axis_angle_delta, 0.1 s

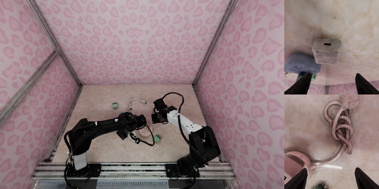R 313 -181 88, 34 6 -94, 17 -98 0, 77. L 229 66 76, 26 31 -92, -77 64 0, 77. Camera -114 -64 891, 64 1 -77, 0 -100 -1

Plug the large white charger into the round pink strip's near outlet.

right gripper: 7.7
left position: 0.1 -0.3 -0.1; rotation: 0.21 0.12 -0.97 4.2; gripper: 7.7
